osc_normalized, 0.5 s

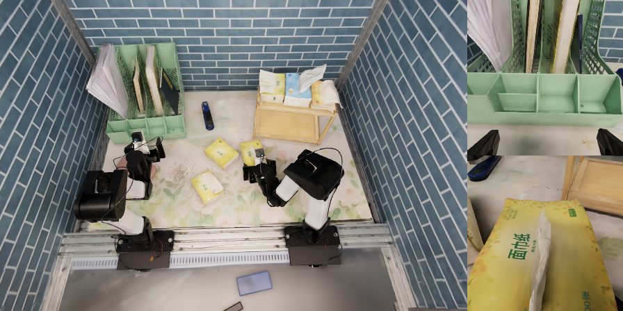R 310 -121 20, 87 17 -47, 20 -98 1, 92. L 368 324 118, 97 10 -21, 11 -99 2, 93. Camera -197 8 966, 50 -3 -86, -4 -100 2

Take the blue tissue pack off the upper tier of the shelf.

[-0.094, -0.058, 0.396, 0.007, -0.004, -0.024, -0.99, 0.000, 0.000, 0.000, 0.000, 0.000, 0.000, -1.00]
